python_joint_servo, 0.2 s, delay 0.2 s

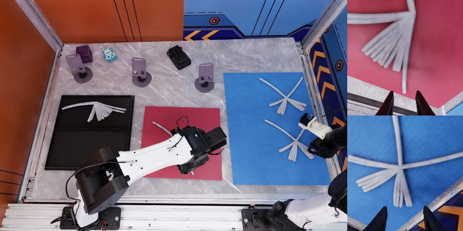R joints -39 99 65 -54 -3 -78, 247 -483 57, 7 5 -100, 65 -76 1, 50. L joints -61 118 88 -61 0 -89, 182 -31 52, -1 0 -100, 46 -89 -1, 31. Camera 18 4 863, 40 3 -92, 1 -100 -2
right.servo_j([-0.674, 1.734, 1.128, -0.950, -0.061, -1.367])
right.gripper.move(0.050)
left.servo_j([-1.069, 2.054, 1.543, -1.071, 0.002, -1.562])
left.gripper.move(0.031)

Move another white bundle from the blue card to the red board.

right.servo_j([-0.668, 1.737, 1.104, -0.925, -0.056, -1.362])
left.servo_j([-1.072, 2.055, 1.519, -1.040, 0.006, -1.556])
left.gripper.move(0.032)
